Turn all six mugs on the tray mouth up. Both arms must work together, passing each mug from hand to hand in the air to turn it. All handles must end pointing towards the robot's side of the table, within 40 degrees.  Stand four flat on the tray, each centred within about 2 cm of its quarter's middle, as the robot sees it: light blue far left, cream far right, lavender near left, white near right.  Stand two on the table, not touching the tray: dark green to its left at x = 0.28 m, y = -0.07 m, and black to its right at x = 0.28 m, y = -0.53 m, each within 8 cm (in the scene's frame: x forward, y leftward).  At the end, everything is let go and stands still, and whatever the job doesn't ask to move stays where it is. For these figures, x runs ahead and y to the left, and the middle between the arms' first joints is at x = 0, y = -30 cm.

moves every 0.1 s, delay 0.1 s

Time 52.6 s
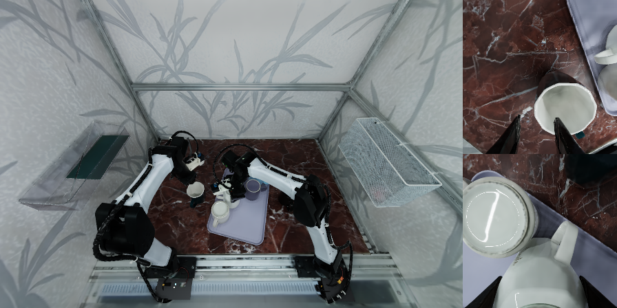C550 R500676332470594487466502594074 L455661344512598515576501435035

R514451494506496516490 L535494481493493475500
R518440489509494523490 L540496482494492473500
R519436487513493529490 L544501481493492472500
R514437489517492533490 L547504483493492471500
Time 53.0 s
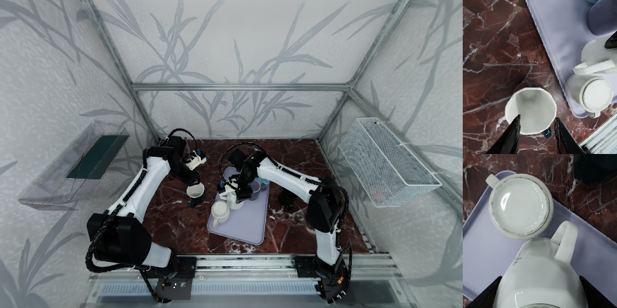C550 R508670328464593487464499593074 L464655339534593516577483438035

R511446488519492534490 L550505486493493471500
R511452488519491534490 L551505489494493470500
R511455490520492534490 L549505491495493470500
R509453492521492535490 L548505493495493470500
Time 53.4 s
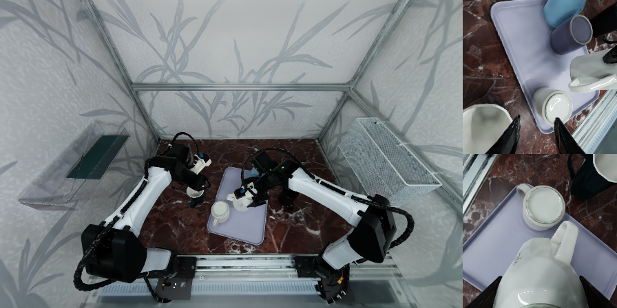C550 R518660320445583495462480590074 L478655333557581515572460444035

R507451493523492536490 L545503495496493470500
R505448494523492536490 L543502497496493469500
R503448495524491536490 L539499499496493469500
R502447495525491536490 L536496500497494469500
